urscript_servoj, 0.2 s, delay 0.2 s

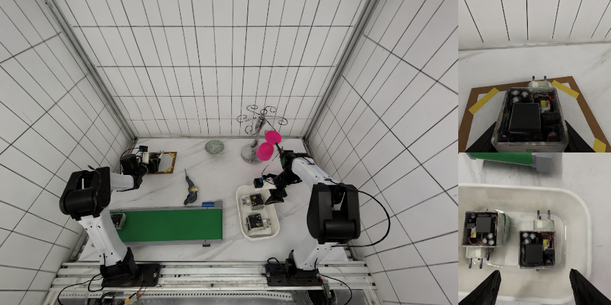R joints -1 101 72 -69 -31 -103, 286 -222 104, -11 52 -85, 98 17 -2, 77. L joints 11 120 57 35 15 8, 522 360 56, 89 -10 -45, -12 -99 0, 59. Camera -54 -65 800, 65 0 -76, 0 -100 0
servoj([-0.0199, 1.7656, 1.2534, -1.1975, -0.5490, -1.7904]) # right
rq_move(44) # right
servoj([0.1930, 2.0985, 0.9902, 0.6134, 0.2669, 0.1421]) # left
rq_move(95) # left

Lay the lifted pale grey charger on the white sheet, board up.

servoj([0.1962, 2.1013, 0.9814, 0.6235, 0.2624, 0.1374]) # left
rq_move(132) # left
